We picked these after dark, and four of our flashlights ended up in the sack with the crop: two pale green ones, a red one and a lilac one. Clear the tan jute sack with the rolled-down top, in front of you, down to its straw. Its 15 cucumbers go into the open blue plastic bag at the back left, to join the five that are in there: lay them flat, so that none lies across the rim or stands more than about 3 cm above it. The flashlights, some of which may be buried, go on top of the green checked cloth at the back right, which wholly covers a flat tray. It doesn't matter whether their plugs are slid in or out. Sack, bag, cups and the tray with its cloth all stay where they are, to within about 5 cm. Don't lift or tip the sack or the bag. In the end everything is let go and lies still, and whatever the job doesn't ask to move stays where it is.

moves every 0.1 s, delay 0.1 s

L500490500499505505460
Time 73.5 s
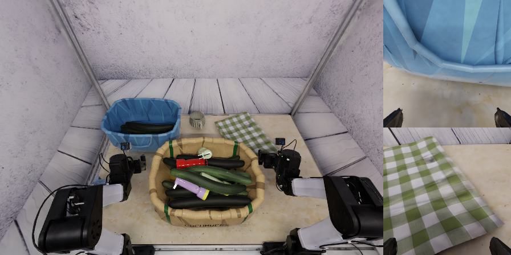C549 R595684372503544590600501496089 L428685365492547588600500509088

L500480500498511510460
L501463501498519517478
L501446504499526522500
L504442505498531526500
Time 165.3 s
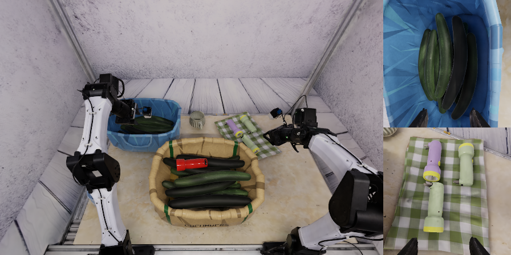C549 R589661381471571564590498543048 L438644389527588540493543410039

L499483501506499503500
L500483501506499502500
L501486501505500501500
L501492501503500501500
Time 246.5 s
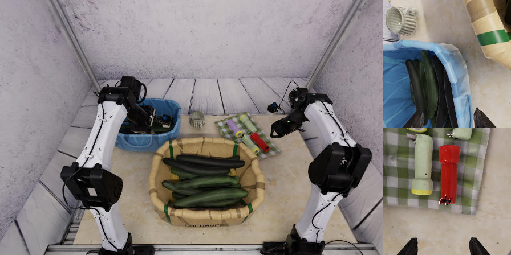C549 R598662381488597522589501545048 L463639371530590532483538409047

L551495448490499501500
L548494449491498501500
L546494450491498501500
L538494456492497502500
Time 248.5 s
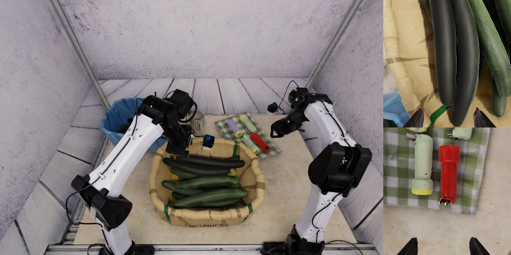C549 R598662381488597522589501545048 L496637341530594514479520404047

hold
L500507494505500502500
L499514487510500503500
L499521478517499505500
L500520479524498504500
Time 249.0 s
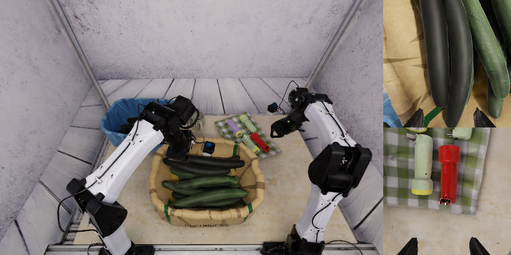C549 R598662381488597522589501545048 L496641336526595515477521405047

L503521488526497503500
L504524498526496502500
L508528515519495501500
L511531524513495499500
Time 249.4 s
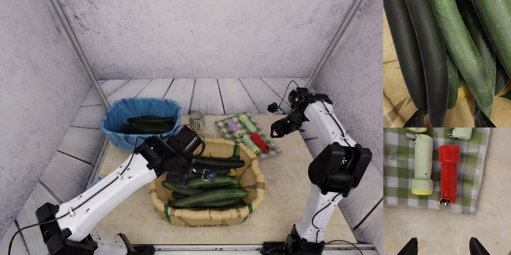C549 R598662381488597522589501545048 L495650326521592533472538412047

L513527529509495497500
L512528527506496498500
L510526523504497499500
L507523520503498499500
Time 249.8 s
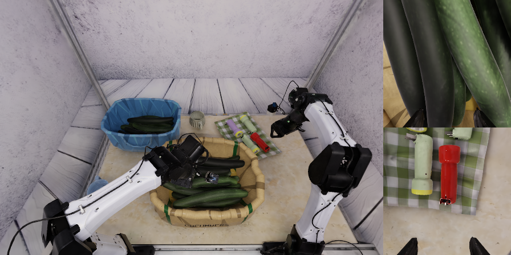C549 R598662381488597522589501545048 L498658331520590540474544414047

L505519515502499499500
L504516513
L503513510
L501512507
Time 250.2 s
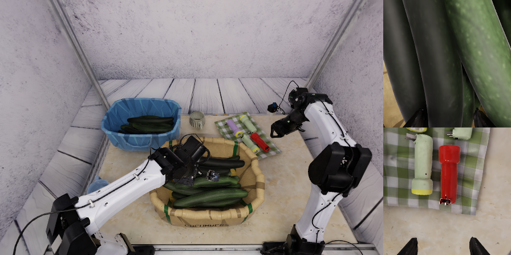C549 R598662381488597522589501545048 L500662334521589542476546414047

L499511505
L499511504
L499510504
L499510504
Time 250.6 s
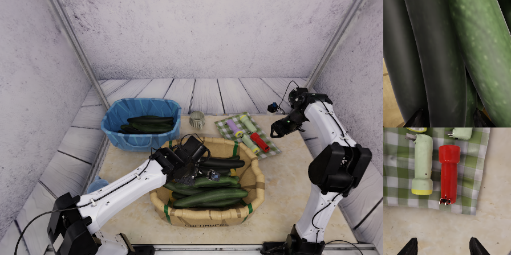C549 R598662381488597522589501545048 L500662335521588542476546415047

L498509503
L499505502
L500502501
hold
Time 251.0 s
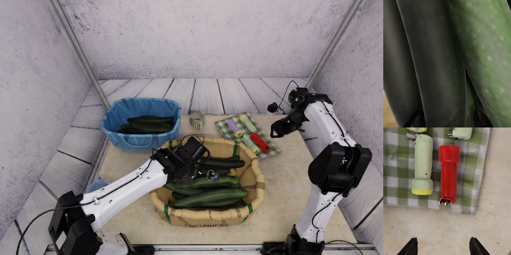C549 R598662381488597522589501545048 L500664336520588542476546415047

hold
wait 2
L499500500500499500493
L500500500500500500493
L500500500500500500486
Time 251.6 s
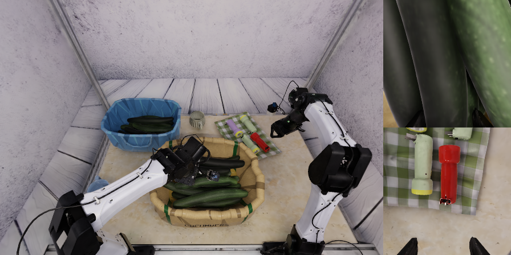C549 R598662381488597522589501545048 L500664336520588542476546415042

L499500499500500500486
L499501497499500500486
L498502497499500501486
L498502497499500501493
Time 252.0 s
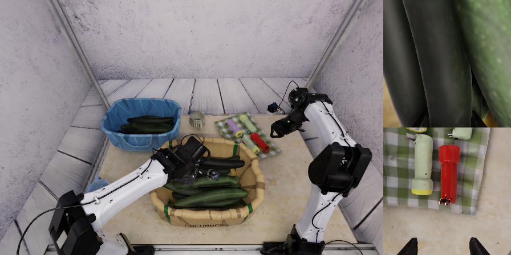C549 R598662381488597522589501545048 L500664337521588543476547415034

L498502497499500501493
L499496497499500501493
L500490497
L501479496
L502468497
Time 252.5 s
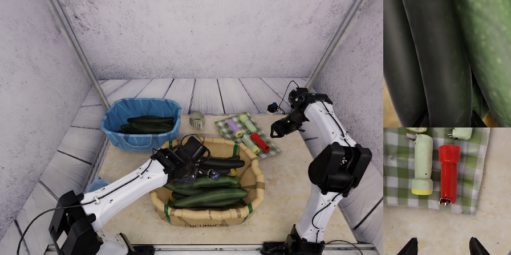C549 R598662381488597522589501545048 L500664337520588543476547415034

L504453497
L506440497
L511432502505501495490
L515428507508500492490
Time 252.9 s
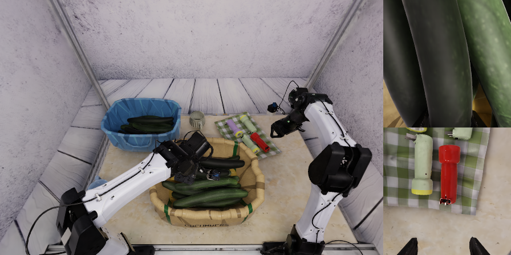C549 R598662381488597522589501545048 L499659332513593534473537411034

L513434510510499492490
L512444510510499492490
L509458509510499492490
L508466510510499492490
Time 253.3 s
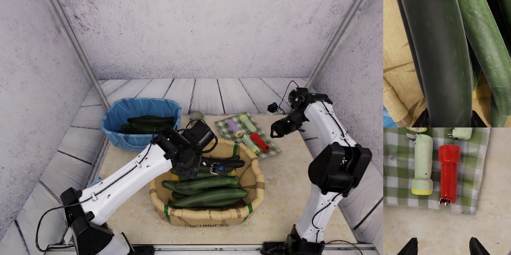C549 R598662381488597522589501545048 L500648332514593534472536411034

L509468512511498492490
L511467514512498491490
L513466515512498490490
L513466516513498489490
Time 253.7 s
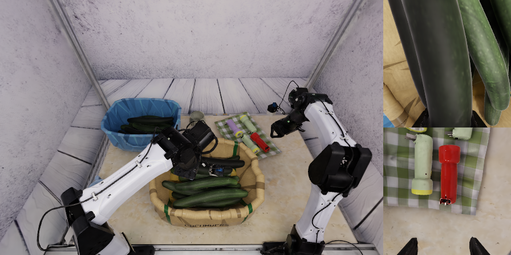C549 R598662381488597522589501545048 L499648331512594532471534410034

L513468516512498489490
L510475513510499491490
L507481508507500493490
L504486505505500495490
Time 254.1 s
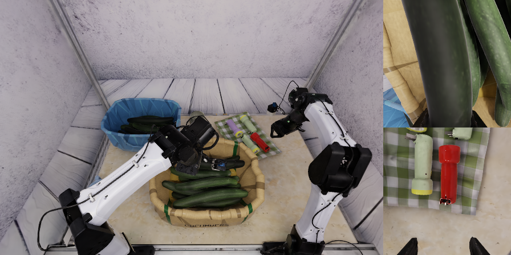C549 R598662381488597522589501545048 L502643334516591539474542413034

L502490502503500497490
L500492500502500498490
L500494500
L500496499
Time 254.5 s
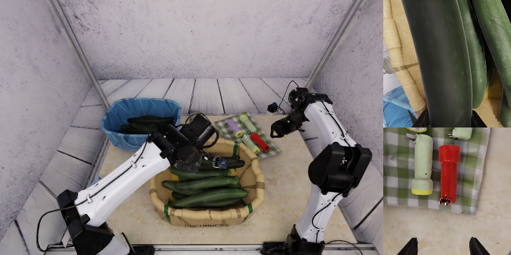C549 R598662381488597522589501545048 L503640335518589541476545414034

hold
hold
hold
hold
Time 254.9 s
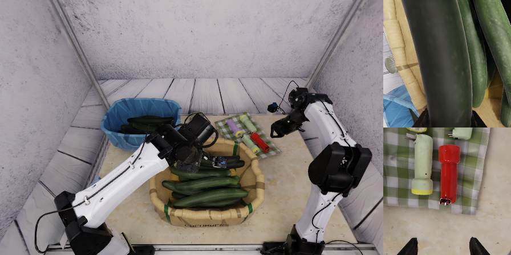C549 R598662381488597522589501545048 L503639335519589542476546414034

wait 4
L493501508
L486501515501500500490
L473500528
L462500539502500500490
L453500549503500500490
L450501553504502501490
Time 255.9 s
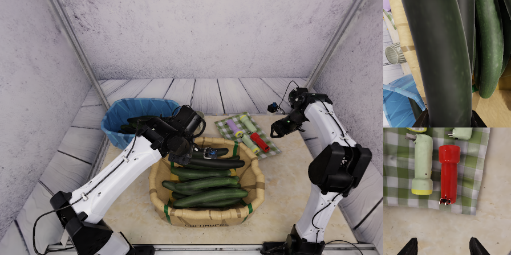C549 R598662381488597522589501545048 L493639344517588544480547414034

L450503555504504500490
L453505557503506500490
L457509560502507500490
L459513563502508499490
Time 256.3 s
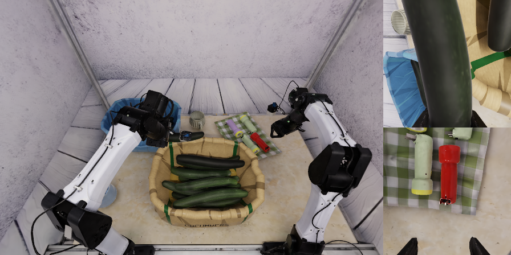C549 R598662381488597522589501545048 L471637361512586549485550415034

L460517563502508499490
L459517562502508498490
L459518562503508497490
L459518562503508497490
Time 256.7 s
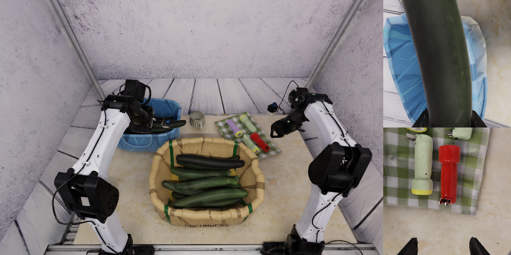C549 R598662381488597522589501545048 L453640380509586551485551416034

L461523560503508497490
L465527557502508496490
L476540549499508495490
L486550543495508495490
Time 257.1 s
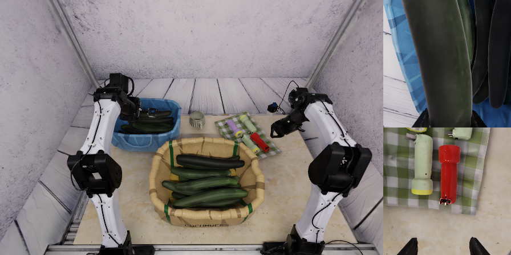C549 R598662381488597522589501545048 L435645400507583555485555418034

L500562533492508494490
L509569526491508493490
L514568515491507493490
L515559513493506493490
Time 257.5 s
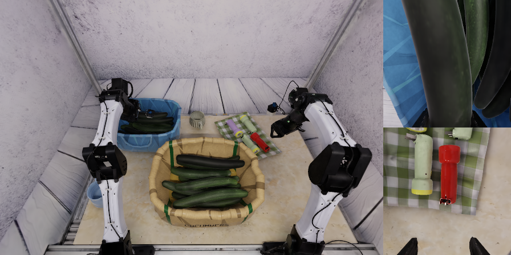C549 R598662381488597522589501545048 L430662411508586550484551415034

L514547512496506493490
L514542511497506493490
L513538508497505493490
L513536505496505493490
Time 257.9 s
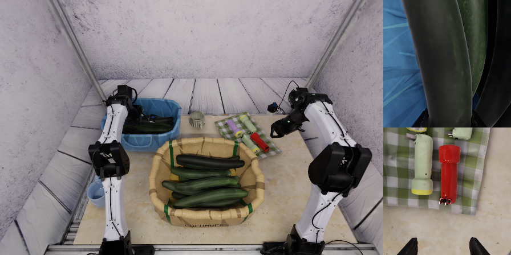C549 R598662381488597522589501545048 L430673415508588547483548414034

L513534502496505493490
L513533500495505493490
L513529499495505493490
L513526498496505493490
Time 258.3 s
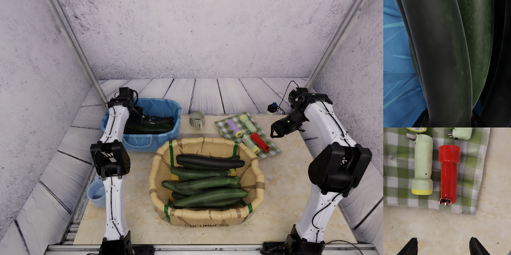C549 R598662381488597522589501545048 L430677416508588547483548414034

L513522498496505493490
L514519498497505493490
L513518497497505493490
L513518497497505493490
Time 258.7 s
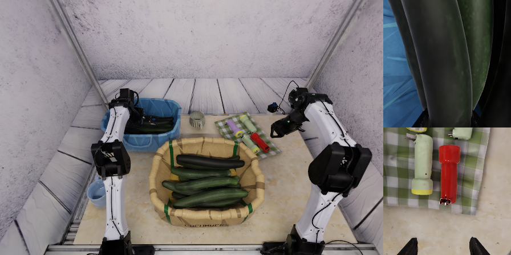C549 R598662381488597522589501545048 L430678417509588547483548414034

L513516496496505494490
L510512496497504495490
L507507497498503497490
L504503497
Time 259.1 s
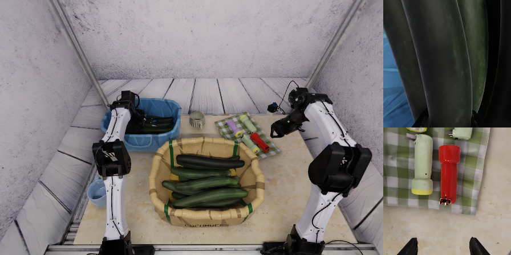C549 R598662381488597522589501545048 L432682416513588545482547413034

L504503497
L504502497
L504503497
L504502498
L504502498
L504502498
L503502498
L503502498
L503502498
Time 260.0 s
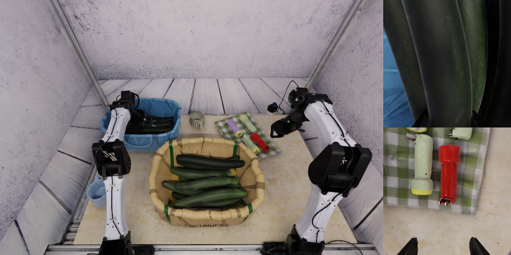C549 R598662381488597522589501545048 L432682416514588545482547414034

L503502498499500499514
L503502498499500499510
L500503498498499500506
L492506494496497504500
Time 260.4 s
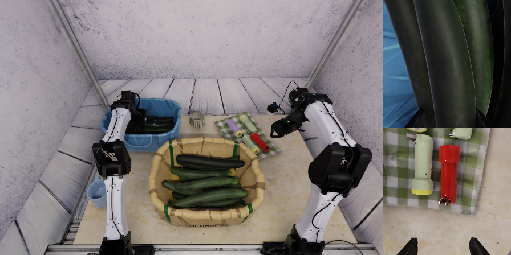C549 R598662381488597522589501545048 L436681417520586546481550415044

L491505495497497504500
L491506495497497504500
L491506495497497504500
L491500493497497504500
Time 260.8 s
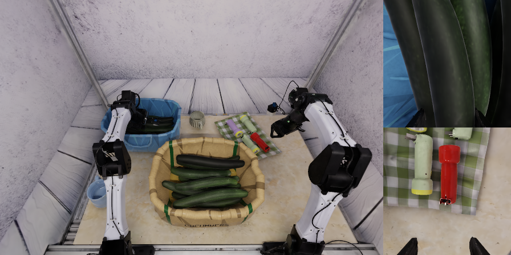C549 R598662381488597522589501545048 L436681417520587546481549415044

L492494490497497503500
L494483485497498502500
L495472481
L496458476
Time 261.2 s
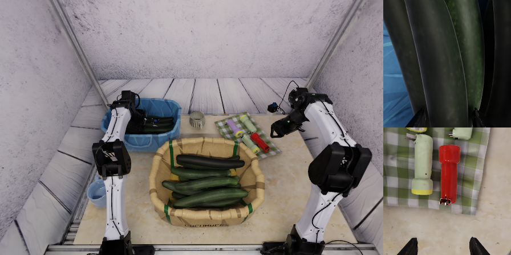C549 R598662381488597522589501545048 L435680415517588544482547413044

L497452471500498500500
L499446464499498498500
L500445459498497495500
L502446457498497493500
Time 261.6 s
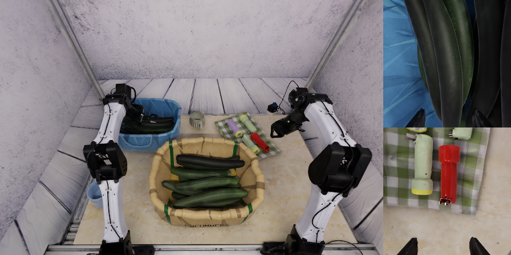C549 R598662381488597522589501545048 L435664408517587546483548414044

L505450455497497492500
L504458459496497492500
L502465464496497492500
L501475472496497493500
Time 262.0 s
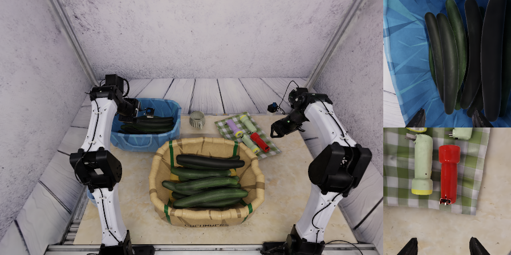C549 R598662381488597522589501545048 L437646396521586547487550415044

L500480478496498494500
L499486485498498496500
L499491491499499497500
L498499494498499497500
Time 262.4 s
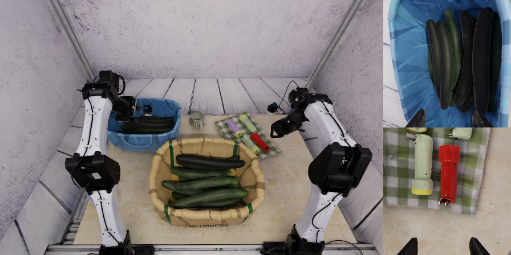C549 R598662381488597522589501545048 L438640391523586546491549413044

L498501495498499498500
L498500496
L497500497
L497500497
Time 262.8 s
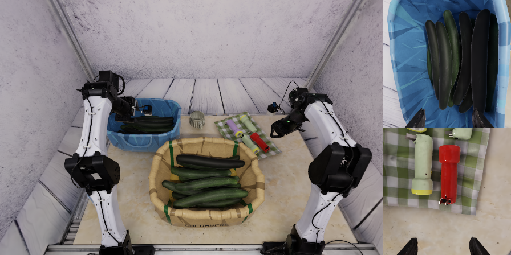C549 R598662381488597522589501545048 L438640390523586545491548413044

L498500498
hold
hold
hold
